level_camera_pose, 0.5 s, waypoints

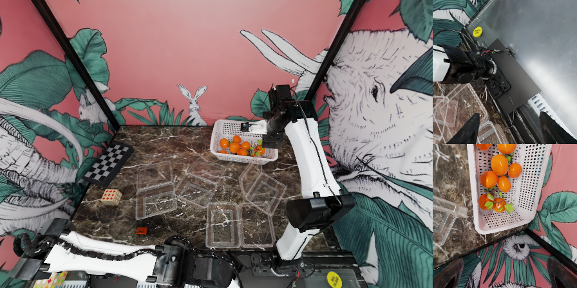R 213 493 462, 4 87 49, 6 -49 87, 94. L 73 628 5, 71 70 -11, -50 39 -77, 70. Camera 798, 1 77 64, 100 -1 0
R553623366504587549506451587094 L518657251571570489450539423070

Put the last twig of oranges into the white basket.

done
